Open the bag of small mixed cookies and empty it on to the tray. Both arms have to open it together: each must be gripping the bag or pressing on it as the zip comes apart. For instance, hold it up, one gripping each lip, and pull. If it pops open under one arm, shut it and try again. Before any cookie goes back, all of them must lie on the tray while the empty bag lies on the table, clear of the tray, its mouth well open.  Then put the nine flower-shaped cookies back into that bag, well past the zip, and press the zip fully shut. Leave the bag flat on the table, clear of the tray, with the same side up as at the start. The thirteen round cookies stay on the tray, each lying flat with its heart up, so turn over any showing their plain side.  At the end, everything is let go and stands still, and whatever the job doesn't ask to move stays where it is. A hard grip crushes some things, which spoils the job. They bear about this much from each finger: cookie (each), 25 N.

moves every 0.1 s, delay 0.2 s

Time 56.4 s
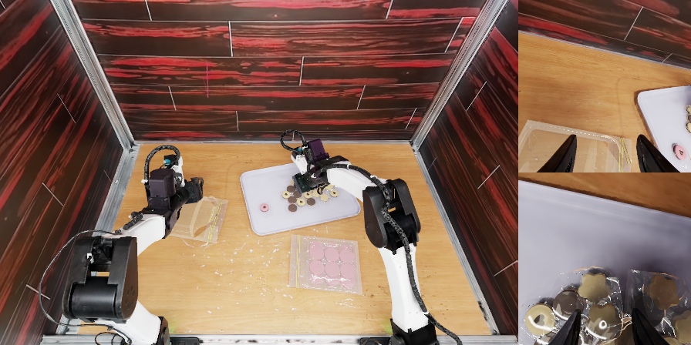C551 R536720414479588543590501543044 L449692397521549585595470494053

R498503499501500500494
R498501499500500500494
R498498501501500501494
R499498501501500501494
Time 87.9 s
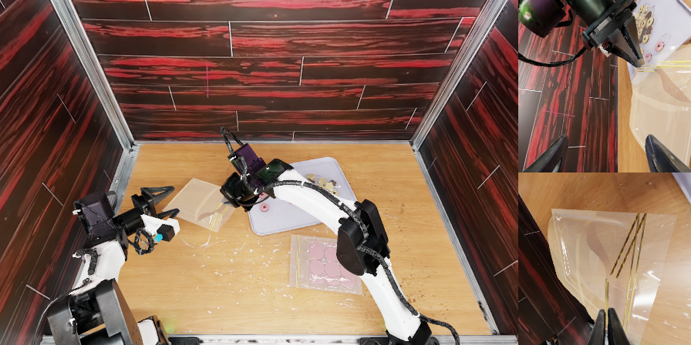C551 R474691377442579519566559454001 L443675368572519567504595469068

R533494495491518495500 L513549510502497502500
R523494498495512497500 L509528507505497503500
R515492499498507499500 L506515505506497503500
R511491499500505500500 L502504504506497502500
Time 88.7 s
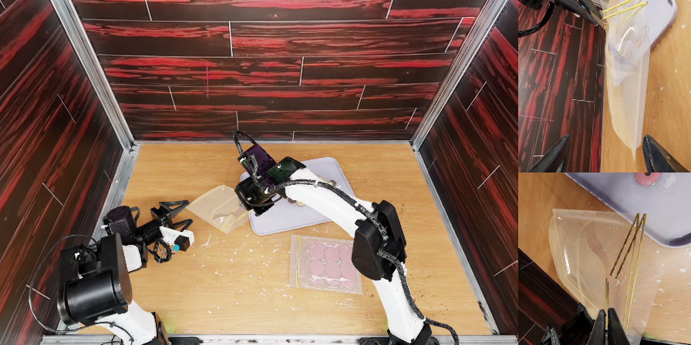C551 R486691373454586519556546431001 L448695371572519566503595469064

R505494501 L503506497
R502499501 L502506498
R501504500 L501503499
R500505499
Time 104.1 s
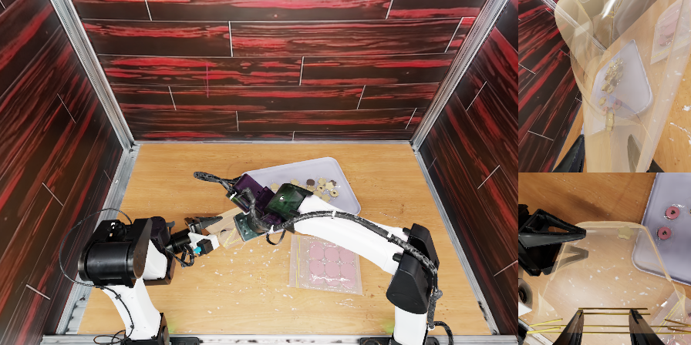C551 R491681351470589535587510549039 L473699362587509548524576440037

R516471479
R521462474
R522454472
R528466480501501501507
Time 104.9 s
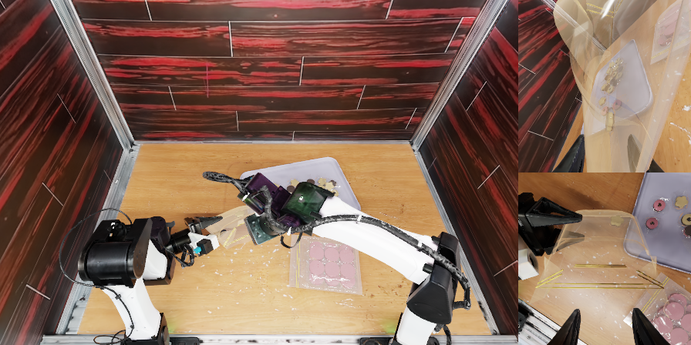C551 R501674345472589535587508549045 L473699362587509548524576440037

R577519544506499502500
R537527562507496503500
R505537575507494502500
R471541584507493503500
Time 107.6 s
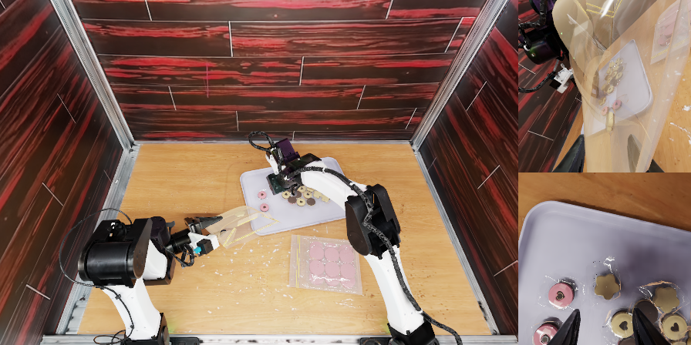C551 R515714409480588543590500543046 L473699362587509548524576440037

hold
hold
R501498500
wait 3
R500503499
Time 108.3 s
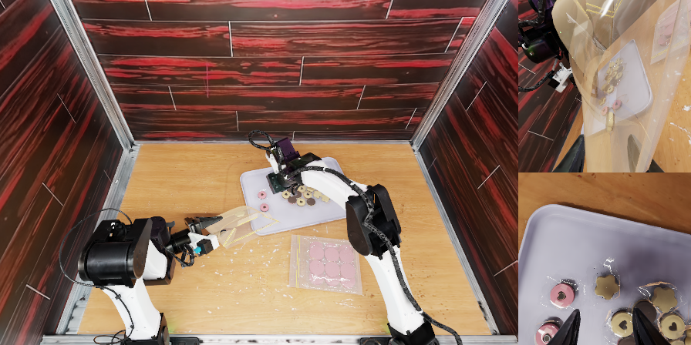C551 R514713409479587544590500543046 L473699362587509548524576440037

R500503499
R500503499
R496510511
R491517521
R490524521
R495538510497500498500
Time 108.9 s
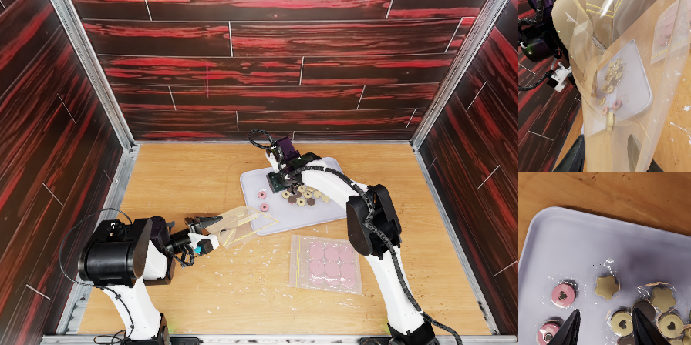C551 R514711411478587545590500543046 L473699362587509548524576440037

R503549497493500496500
R503547497494500497500
R502543499496500498500
R502540499496500498500
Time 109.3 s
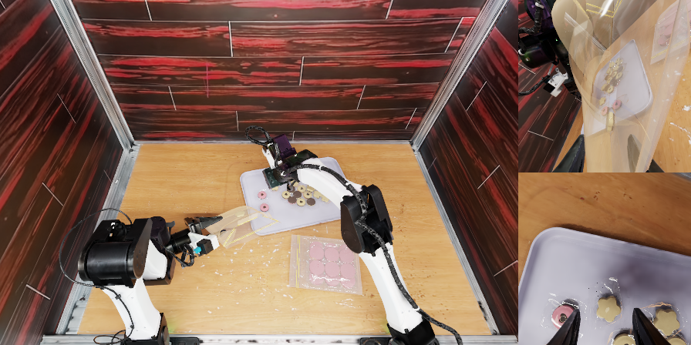C551 R511713415478586546590500543046 L473699362587509548524576440037

R502536499496500498500
R502531500497500498500
R502529499497500498495
R502529498496500498495
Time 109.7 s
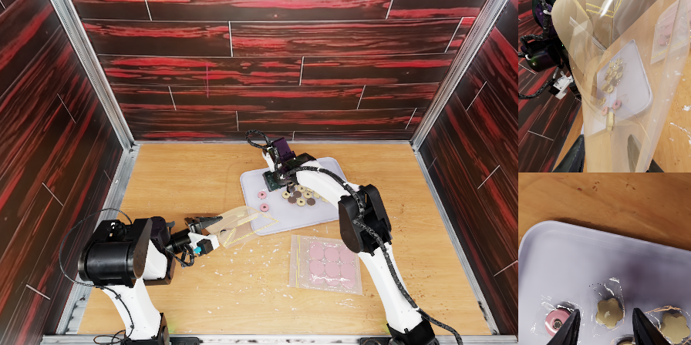C551 R511716415478586546590500543046 L473699362587509548524576440037

R503528498496500498494
R503528498496500498494
R503525498496500498494
R503518498497500498494
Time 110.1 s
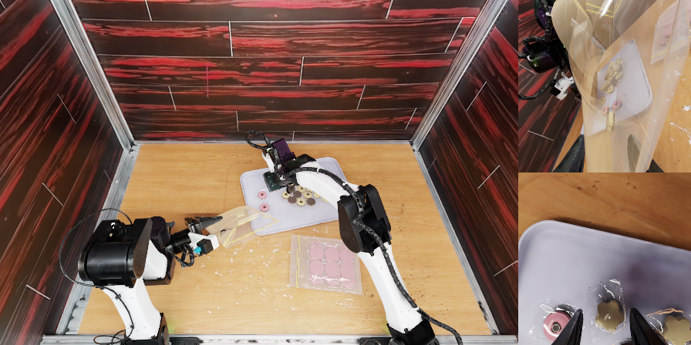C551 R511717415477586546590500543041 L473699362587509548524576440037

R502508499499500499494
R501501500500500500494
R501501500500500500494
R502501500500500499494
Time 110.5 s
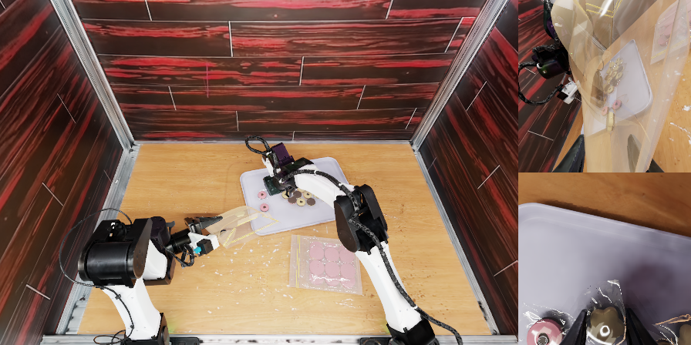C551 R511723414479588543590500543032 L473699362587509548524576440037

R502501499499500499494
R502501499499500499495
R502501499499500499507
hold
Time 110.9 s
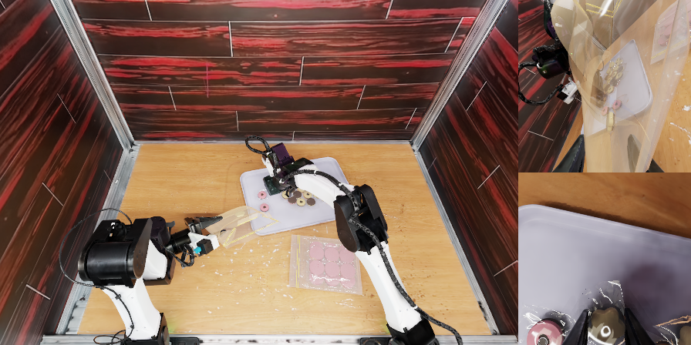C551 R511723415478587544590501543029 L473699362587509548524576440037

R501501499
hold
hold
R501490499
R500478499
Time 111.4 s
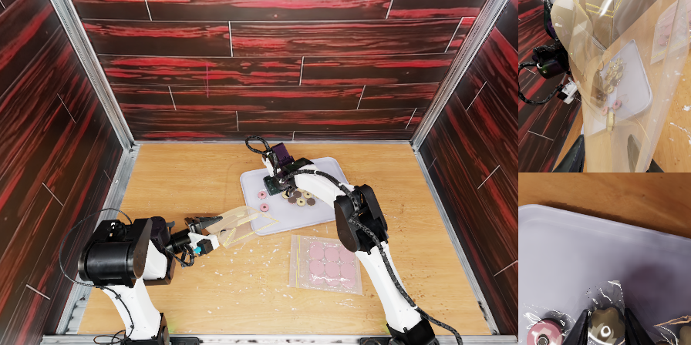C551 R511723415478587544590501544029 L473699362587509548524576440037

R500467500
R497458502
R501453492502500502500
R506450480
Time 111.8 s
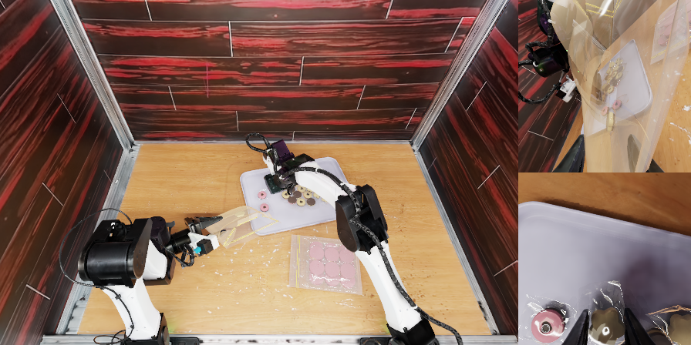C551 R512720414480589541590500543029 L473699362587509548524576440037

R518447453500499502500
R525435434502499504500
R529424423504498506500
R526419424507498508500
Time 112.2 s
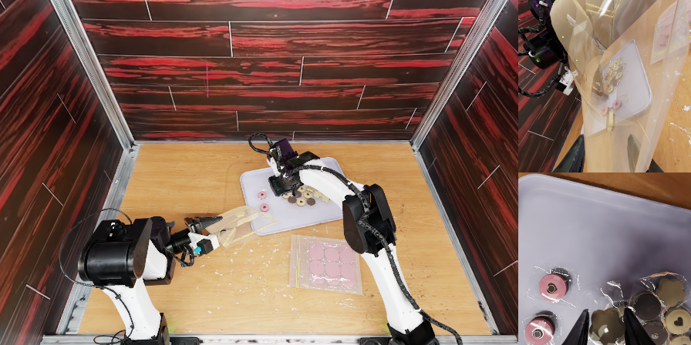C551 R519716403484593534590500543029 L473699362587509548524576440037

R520421423506498508500
R516428417503498507500
R488436414498497505500
R466442413495497504500
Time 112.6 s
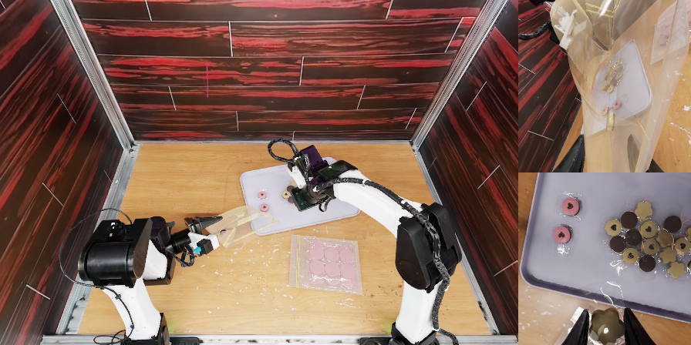C551 R531698381483592534590501544029 L473699362587509548524576440037

R434452426493498503500
R419458441492501502500
R426467461494505502500
R441480471494507500500
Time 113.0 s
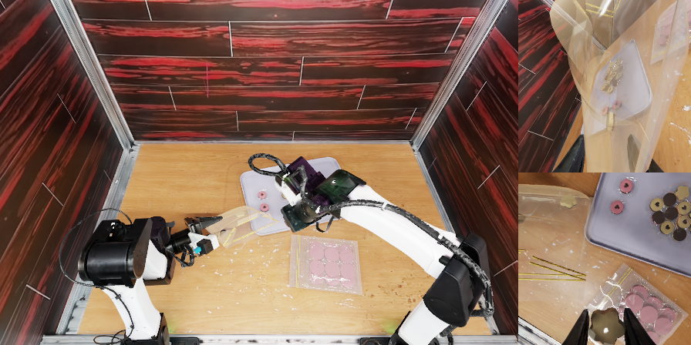C551 R520680355477593529585505552029 L473699362587509548524576440037

R475490481495508498500
R494490489498507499500
R505490494500506500500
R503489497502504501500
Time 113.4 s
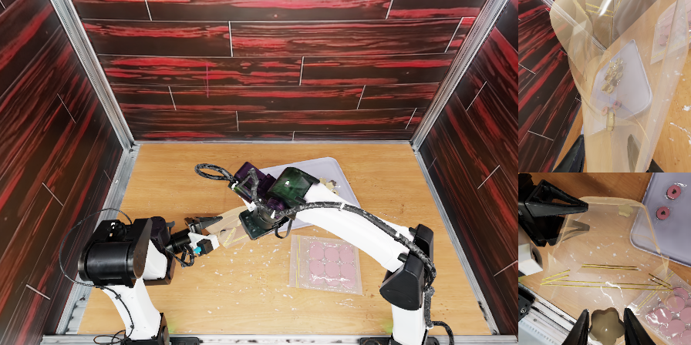C551 R496674345476595522585510552029 L473699362587509548524576440037

R500487498503503503500
R498487499503502504500
R498487499503501504500
R497487499503501504500
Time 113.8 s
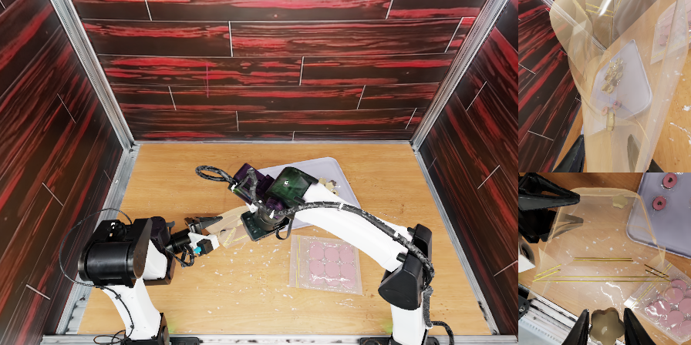C551 R498674344479596521587508549029 L473699362587509548524576440037

R497487499503500504500
R498489500503500503500
R499492500502500502500
R499497501
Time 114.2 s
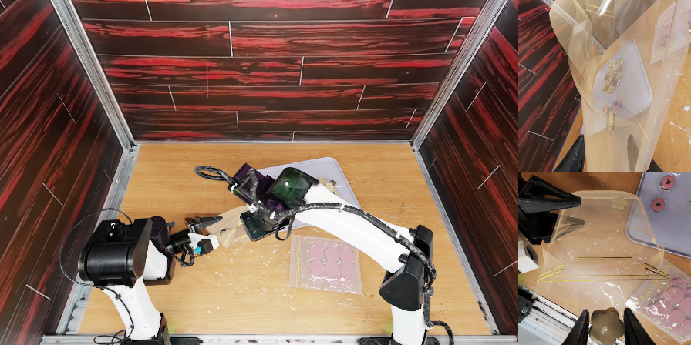C551 R497672343478595522587509548029 L473699362587509548524576440037

hold
R499502500
R499502500
R500502500
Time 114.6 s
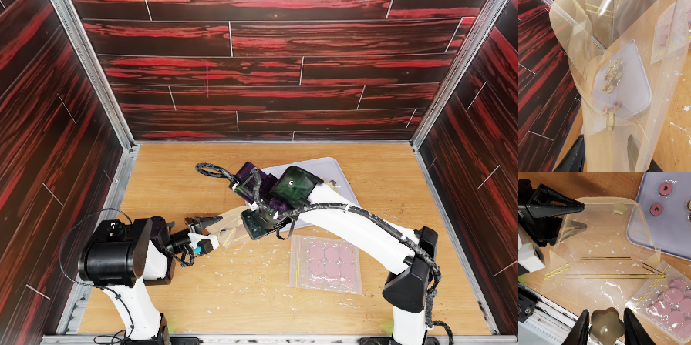C551 R497670344477594524587509548029 L473699362587509548524576440037

R500502500
R500502500
R500502500
R500502500
R500502500
R500502500
R493514508
R487526516
R484534521
R484539522
R488534518
R493528516
R497520511499499499514
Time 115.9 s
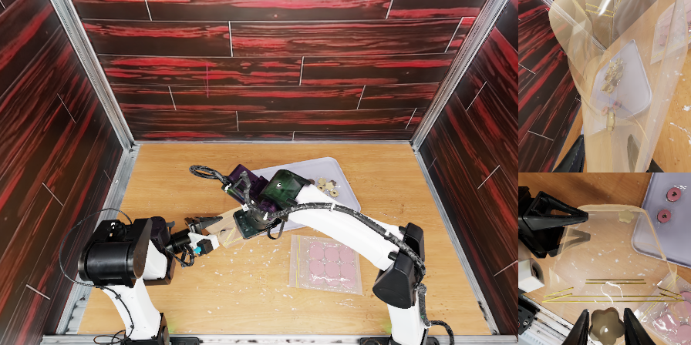C551 R492677347476594525587510548029 L473699362587509548524576440037

R499517507498499499509
R501516505498499498505
R502515503498499497500
R503516503497499497500
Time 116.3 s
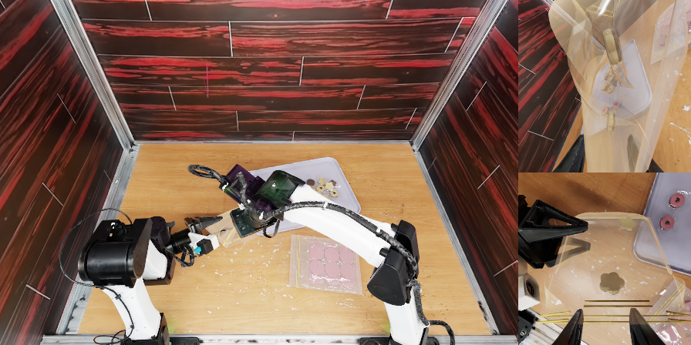C551 R490679350475593526587510548040 L473699362587509548524576440037

R503516503497499497500
R503515502497499497500
R504506498
R505494493
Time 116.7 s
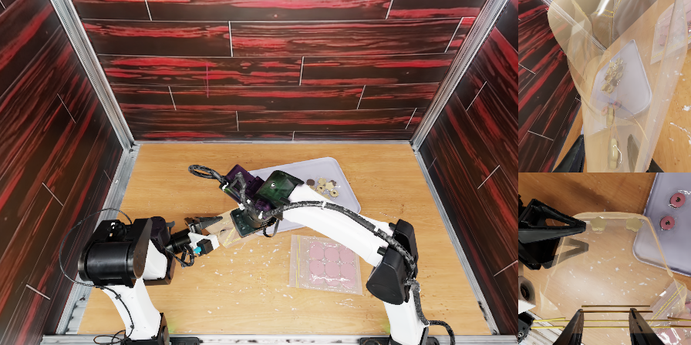C551 R490681351476594525587510548039 L473699362587509548524576440036

R509480485
R515469478
R519460474
R521450472
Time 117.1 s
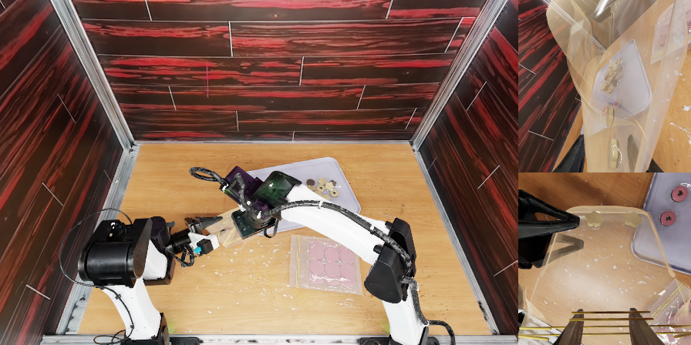C551 R492683350478595523587508548039 L473699362587509548524576440036

R527461480503503503507
R533476489503505503507
R560499503505510501505
R579513514507514501500
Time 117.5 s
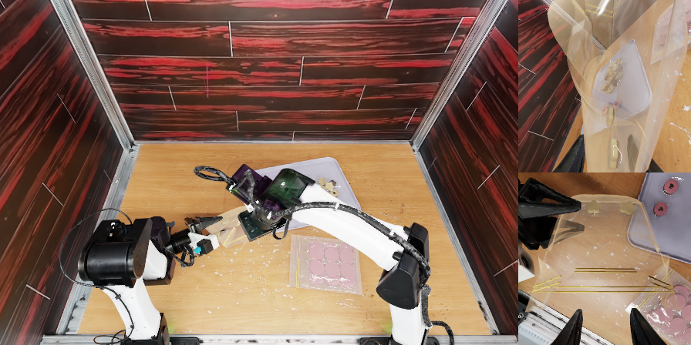C551 R496676346478595522587508549041 L473699362587509548524576440036

R590521534511518502500
R585519548515518504500
R555522571517516504500
R532528588517514503500
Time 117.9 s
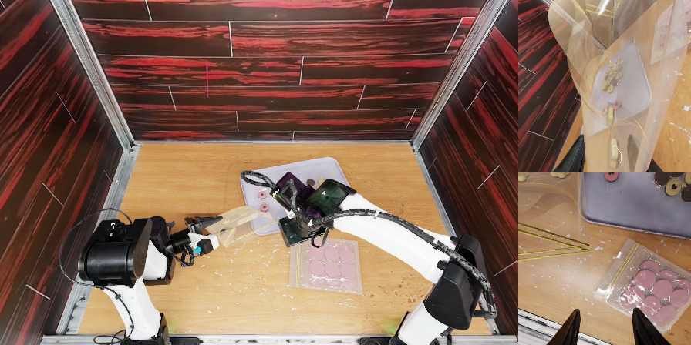C551 R525685347487596525594504535046 L473699362587509548524576440036

R502531603516511502500
R487535608514509501500
R478530613514509501500
R476521615516510502500
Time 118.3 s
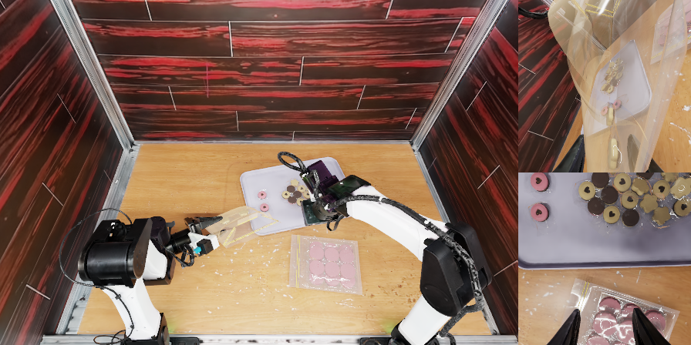C551 R538700371493594534598501518046 L473699362587509548524576440036

R481511600515509502500
R487508581512509501500
R494499547508506501500
R498492523505504500500
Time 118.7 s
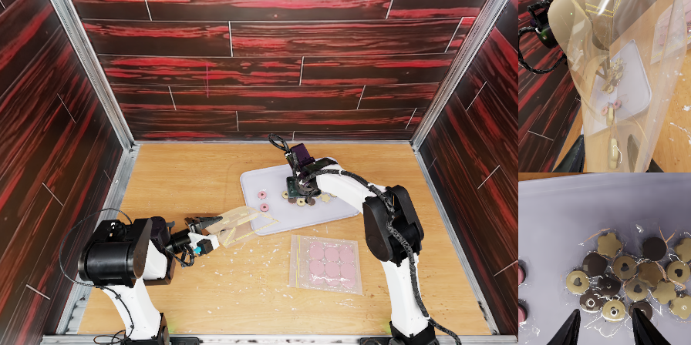C551 R532714404496590543600500510046 L473699362587509548524576440036

R501488507503503500500
R501487505503503500500
R501488505503503500500
R501488504503503500500
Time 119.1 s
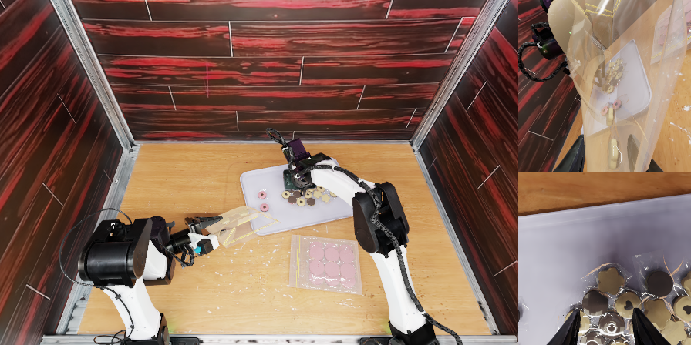C551 R531716412496589546600500508046 L473699362587509548524576440036

R500489504503503500500
R500491502
R499493501
R499495500
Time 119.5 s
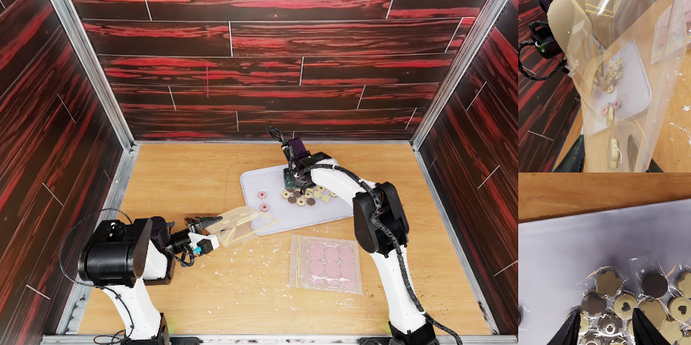C551 R531714413498588547600499506046 L473699362587509548524576440036

R499496500
R499496500
R499496500
R499496500
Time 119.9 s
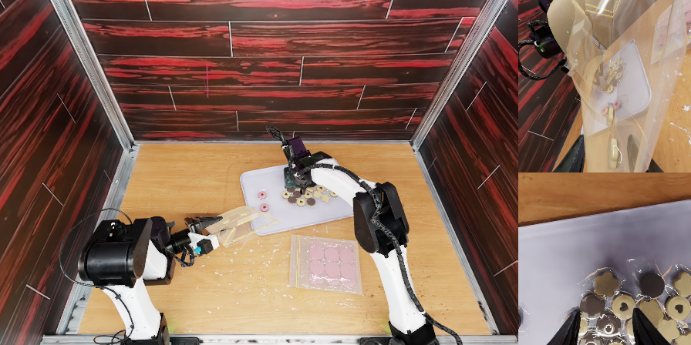C551 R531714413499588548600499504046 L473699362587509548524576440036

R500496500
R500497501
R500497500
R499497500
R499497500
R500497500
R500497500
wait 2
R500502500
R500503500
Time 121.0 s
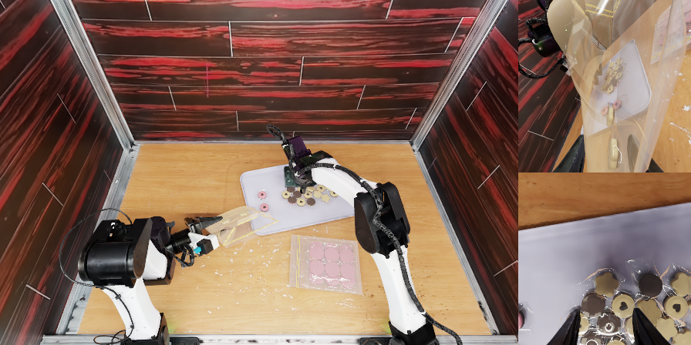C551 R531712413498587549600500504046 L473699362587509548524576440036

R500503500
R499508510
R499513520
R498516526
R501528525497499499500
R505540511493499497500
R505543501492499497500
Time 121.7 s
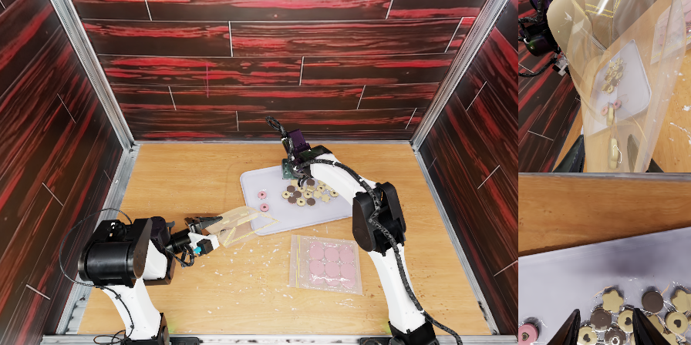C551 R529708420496584554600502504046 L473699362587509548524576440036

R503541496493498498500
R500539496494498498500
R500537496495498499500
R500538496495498498500
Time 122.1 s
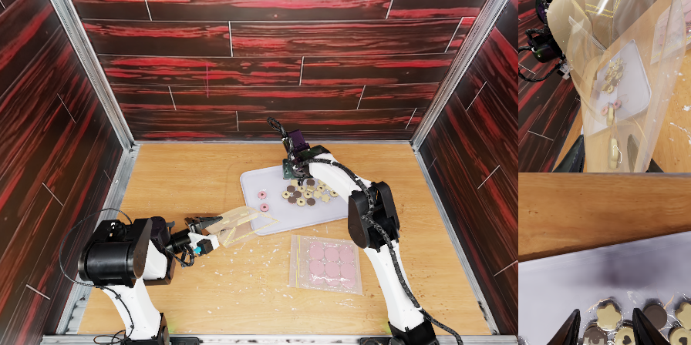C551 R530713422497585552600501503046 L473699362587509548524576440036

R501538496495498498500
R500533494495498499500
R500531491495498499500
R501528489495499499500
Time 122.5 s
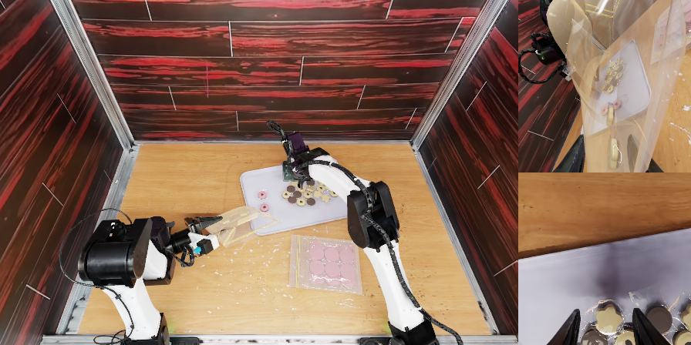C551 R531715422497585552600501503046 L473699362587509548524576440036

R500525492496499499495
R499520496498499500495
R498515499499499500494
R499514499499499500494
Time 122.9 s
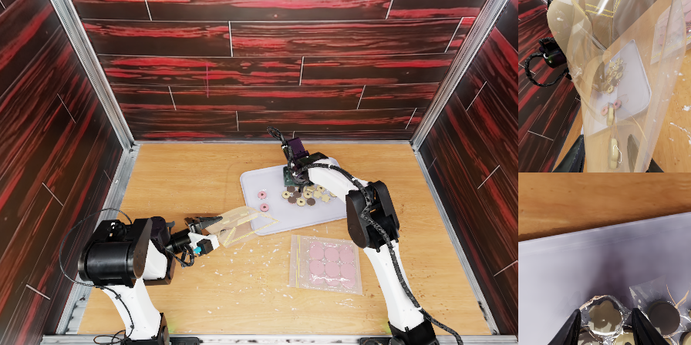C551 R532721420499587549600500503043 L473699362587509548524576440036

R499513499498499500494
R500513498498499500494
R499513498498499500494
R499513497498499500494
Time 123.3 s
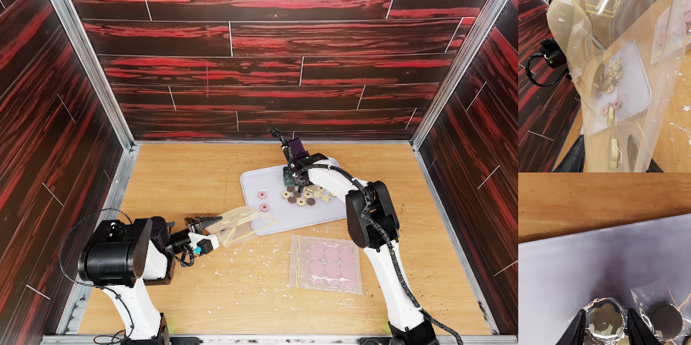C551 R531721420498587550600500503035 L473699362587509548524576440036

R499513497498499500494
R500512497498499500494
R500511497497499499495
R501512495497499499500
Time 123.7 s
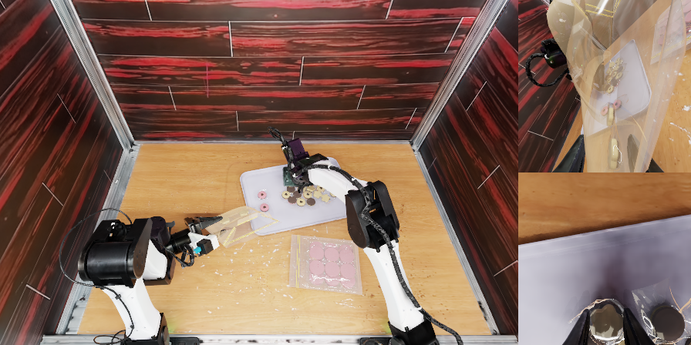C551 R531721420498586550600500503029 L473699362587509548524576440036

R502512494496499498500
R502512495496500498500
R502511495496500499500
R502511495496500499516
R502511495496500499516
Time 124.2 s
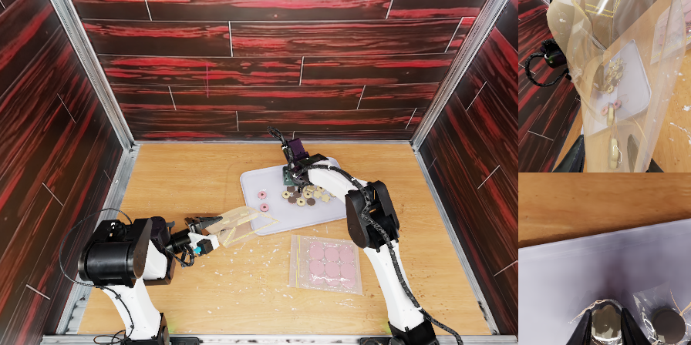C551 R531721421497586551600501504025 L473699362587509548524576440036

R502511495496500498510
R502502499
hold
R501501499
